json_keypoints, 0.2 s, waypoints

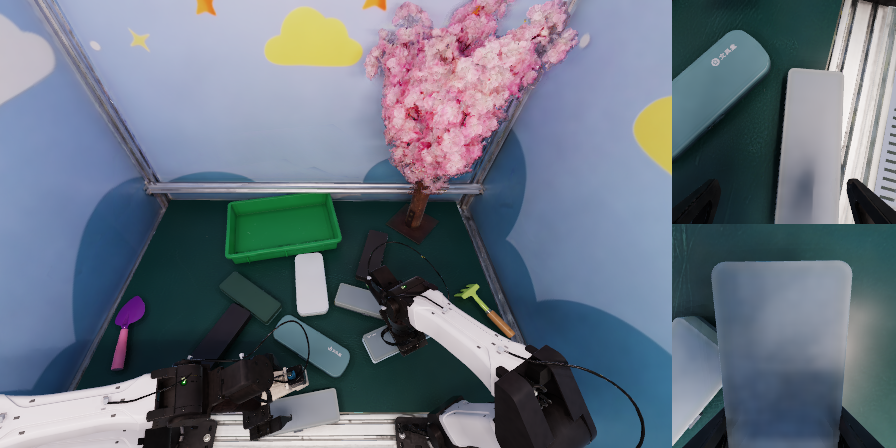R 210 -241 69, 12 -23 -97, -92 -38 -2, 68. L 70 48 88, 15 -52 -84, -96 -27 0, 92. Camera -58 -57 808, 65 -2 -76, -1 -100 1
{"right": {"points": [196.0, -213.2, 184.8, 251.0, -224.1, 69.9, 169.5, -257.7, 67.9]}, "left": {"points": [52.3, 110.0, 189.3, 16.1, 32.8, 88.0, 123.8, 62.6, 88.5]}}

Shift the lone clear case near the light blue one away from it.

{"right": {"points": [198.8, -224.3, 169.5, 244.6, -239.3, 54.2, 179.2, -263.5, 52.5]}, "left": {"points": [42.8, 96.1, 194.2, 7.0, 16.8, 94.4, 114.8, 46.3, 94.9]}}
